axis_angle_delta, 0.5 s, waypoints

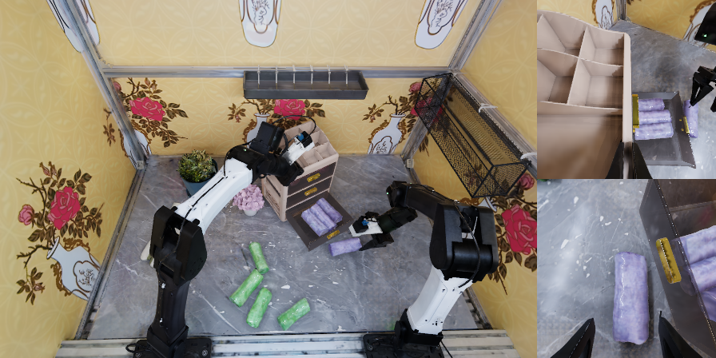R 298 -245 73, -6 59 -80, 96 25 11, 56. L 432 -48 259, 38 -68 -63, -88 -48 0, 8. Camera -140 63 885, 65 -2 -76, -2 -100 1

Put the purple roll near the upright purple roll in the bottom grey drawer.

right position: 0.8 1.4 -3.6; rotation: -0.54 -0.84 -0.05 2.3; gripper: 5.6
left position: 0.8 0.1 -0.2; rotation: -0.15 -0.19 0.97 2.6; gripper: 0.0
